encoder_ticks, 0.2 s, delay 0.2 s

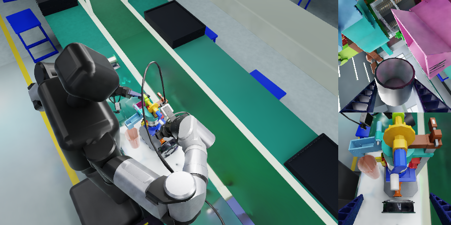R joints -102 -94 98 -123 38 -45 21, 287 -110 338, -6 71 -70, 100 8 0, 102. L joints 28 29 1 -124 -62 -41 124, 301 129 270, 64 -76 -11, 32 39 -86, 53. Camera 26 -536 1228, 29 45 -84, 83 -55 0
886,979,3164,644,2486,1532,2287,102,2372,2380,2056,635,1341,1576,3463,53

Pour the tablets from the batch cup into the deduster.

886,979,3164,644,2486,1532,2287,102,2337,2524,2026,596,1316,1669,3180,37
